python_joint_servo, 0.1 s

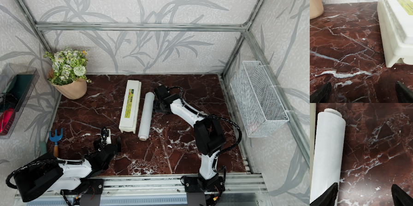R joints 29 109 82 -39 9 31, 405 -109 93, 43 4 -90, -5 -100 -7, 82. L joints -50 72 5 29 -44 -27, 240 192 44, 89 1 -47, 0 -100 -3, 95. Camera -136 -26 991, 54 -3 -84, -2 -100 3
right.servo_j([0.504, 1.899, 1.434, -0.677, 0.165, 0.538])
right.gripper.move(0.082)
left.servo_j([-0.876, 1.261, 0.086, 0.508, -0.774, -0.478])
left.gripper.move(0.095)

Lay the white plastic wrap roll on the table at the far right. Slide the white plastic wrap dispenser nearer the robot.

right.servo_j([0.534, 2.051, 1.687, -0.945, 0.062, 0.632])
left.servo_j([-0.978, 1.459, 0.153, 0.717, -0.882, -0.512])
